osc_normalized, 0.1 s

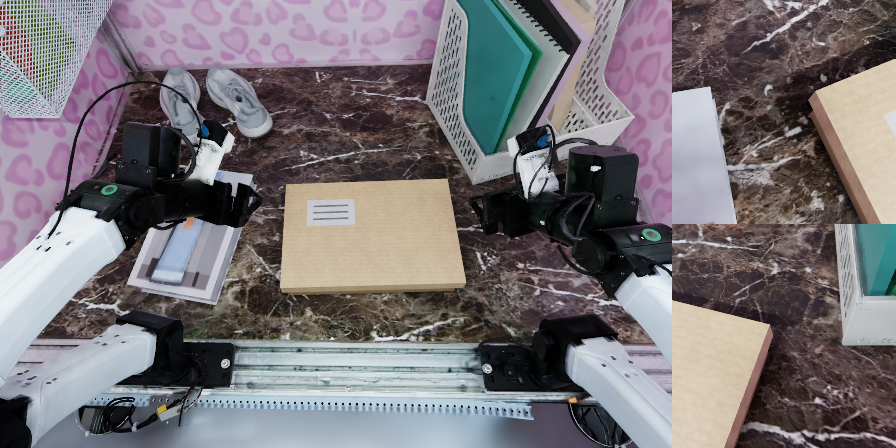R 246 -235 153, 71 31 -63, 33 -94 -9, 89. L 258 206 141, 55 -36 -75, -39 -91 15, 89. Camera -119 1 713, 49 5 -87, 2 -100 -4

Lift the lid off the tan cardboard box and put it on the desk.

[-0.036, 0.051, -0.002, 0.006, 0.098, 0.063, -1.00, -0.070, -0.070, 0.005, -0.007, 0.054, -0.090, -1.00]
